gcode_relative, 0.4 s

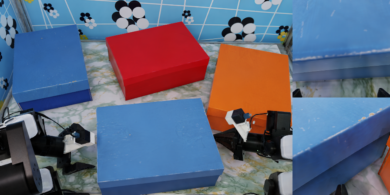R 202 -170 59, 35 88 -33, 90 -41 -13, 0. L 145 218 58, 22 -77 -60, -97 -13 -20, 90. Camera -262 38 791, 65 2 -76, 2 -100 0

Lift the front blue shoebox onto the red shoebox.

T1 G91 G1 X-3.2 Y15.4 Z-1.9 A0.1 B0.4 C0.3 S0.2
T2 G91 G1 X2.7 Y-15.5 Z-1.9 A-0.3 B0.0 C-0.5 S90.4
